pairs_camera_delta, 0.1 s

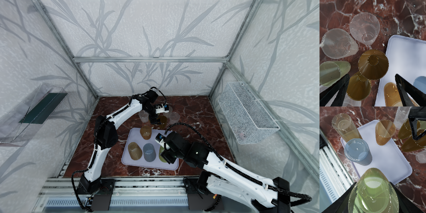R 32 245 619, -45 27 85, 58 -63 52, 66. L -7 83 806, 46 52 72, 12 77 -63, 95. Camera 799, 0 -64 -77

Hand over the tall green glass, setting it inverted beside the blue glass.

R: position x=-9 y=+8 z=+21 rotation rx=+1.1 ry=-1.2 rz=+1.0 grip=-13 | L: position x=+17 y=+13 z=+20 rotation rx=+0.2 ry=-0.1 rz=-0.4
